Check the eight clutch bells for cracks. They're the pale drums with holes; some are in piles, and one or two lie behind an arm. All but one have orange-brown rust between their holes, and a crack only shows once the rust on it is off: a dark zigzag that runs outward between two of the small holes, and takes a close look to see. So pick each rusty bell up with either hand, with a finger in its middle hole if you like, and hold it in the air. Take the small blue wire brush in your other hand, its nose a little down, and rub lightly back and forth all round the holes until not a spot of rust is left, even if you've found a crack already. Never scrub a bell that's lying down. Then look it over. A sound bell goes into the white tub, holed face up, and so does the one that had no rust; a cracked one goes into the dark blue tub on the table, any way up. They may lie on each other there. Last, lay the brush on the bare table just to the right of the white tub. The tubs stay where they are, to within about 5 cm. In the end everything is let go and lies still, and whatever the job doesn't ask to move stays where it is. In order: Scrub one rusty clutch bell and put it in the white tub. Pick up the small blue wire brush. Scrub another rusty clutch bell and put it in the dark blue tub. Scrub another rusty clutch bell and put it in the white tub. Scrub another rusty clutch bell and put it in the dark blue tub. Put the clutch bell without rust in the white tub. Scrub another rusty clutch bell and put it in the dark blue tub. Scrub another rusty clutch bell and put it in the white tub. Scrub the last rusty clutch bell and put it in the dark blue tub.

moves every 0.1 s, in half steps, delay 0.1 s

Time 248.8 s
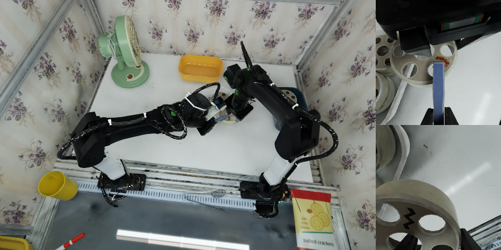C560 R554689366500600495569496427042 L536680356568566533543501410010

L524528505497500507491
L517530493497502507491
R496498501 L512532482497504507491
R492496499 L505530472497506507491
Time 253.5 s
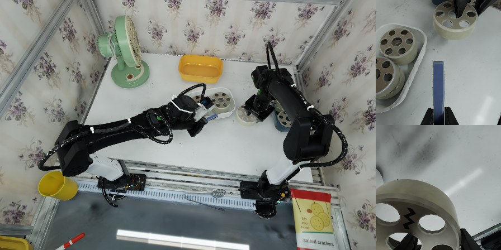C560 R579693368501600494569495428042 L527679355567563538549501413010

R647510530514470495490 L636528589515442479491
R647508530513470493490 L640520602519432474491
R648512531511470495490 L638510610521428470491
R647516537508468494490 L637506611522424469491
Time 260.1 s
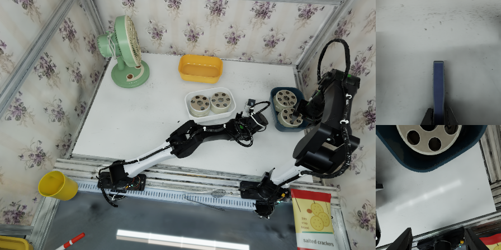C560 R619683355500600496584498446052 L582721395524545586596502472010

L498510497
L498510497
L498510497
L498510497
L496508498498500504514
L497504500498500504507
L496502498498500504515
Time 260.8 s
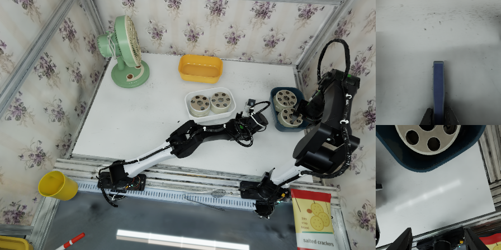C560 R619683355501600496584497446052 L583721395525545586596501471015

L494500499498498504507
L494498499498498504512
L491498501499498506507
L489484498
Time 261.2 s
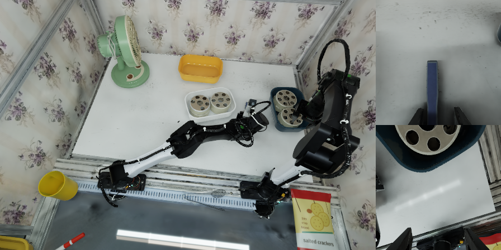C560 R619683355501600496584497446052 L584721394527546585595500470030

L486472498
L483438490
L479404481
L459372453502504503500
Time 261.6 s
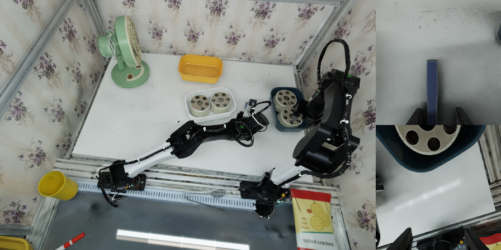C560 R619683355501600496584497446052 L583721394526548584595502470032

L445340431505512496500
L438314407508520487500
L453292403512526472500
L469294416516526464500
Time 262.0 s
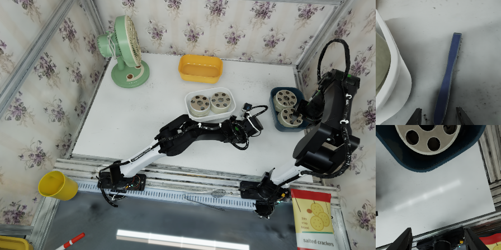C560 R619683355501600496584497446052 L569716380524558578591514462032

L477310433515522462500
L490344458514516465500
L494374475513510471500
L504396492513504473500
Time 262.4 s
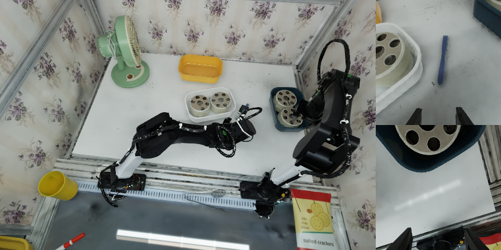C560 R619683355501600496584497446052 L563700367537556574586509450032

L508404501511500475500
L511404505513498473500
L510402507513496473500
L510402507513496473500
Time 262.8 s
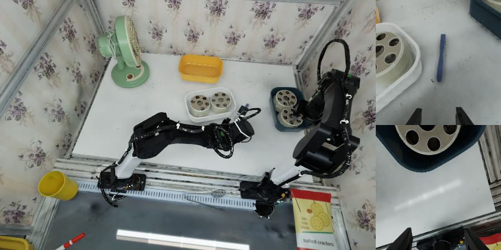C560 R619683355501600496584497446052 L562700366539556573585509448032

L509402509513496473500
L507408507511496475500
L503426508510496480500
L500456507507496490500
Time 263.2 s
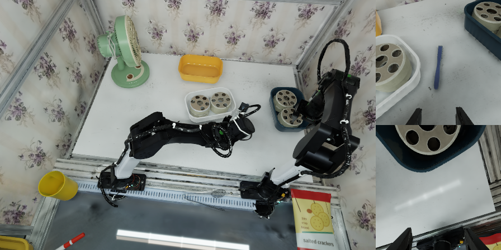C560 R619683355501600496584497446052 L563691366543550575585504448032

L498488504
L498508501
L500510500
L500512500
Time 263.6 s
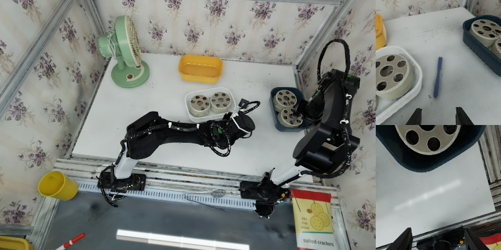C560 R619683355501600496584497446052 L563686367544546577586502450032

L500510500
L500512500
L500510500
L500510500
L500510500
L503508500
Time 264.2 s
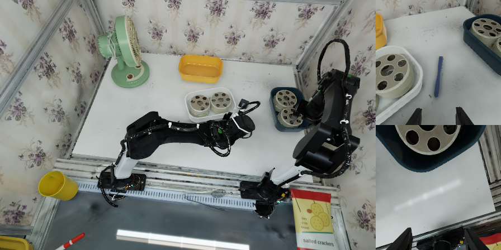C560 R619683355501600496584497446052 L563686367544547577586502450032

L503506500
L503504500
hold
L503494500
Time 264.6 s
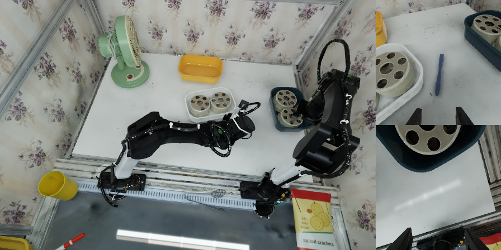C560 R619683355501600496584497446052 L563688367543548577586504450032

L503496500
hold
hold
hold
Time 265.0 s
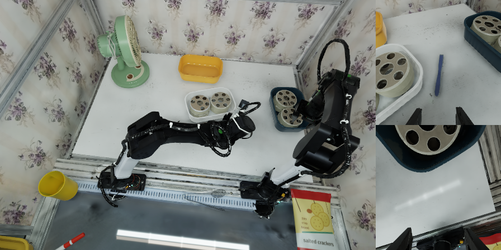C560 R619683355501600496584497446052 L563688367543547577586503450032

hold
hold
hold
hold
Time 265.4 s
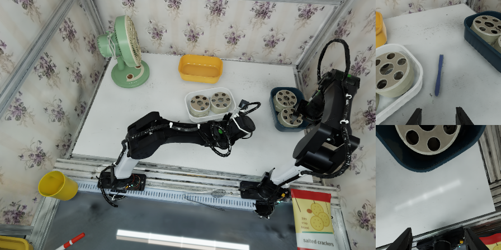C560 R619683355501600496584497446052 L563688367543547577586503450032

hold
hold
hold
hold
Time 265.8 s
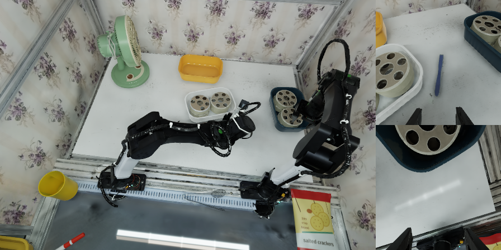C560 R619683355501600496584497446052 L563688367543547577586503450032

hold
hold
hold
hold
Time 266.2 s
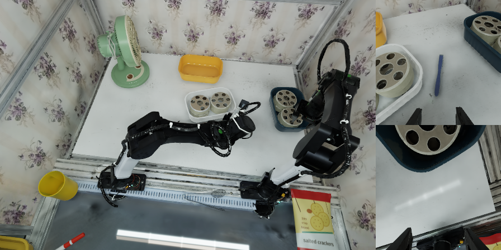C560 R619683355501600496584497446052 L563688367543547577586503450032

done
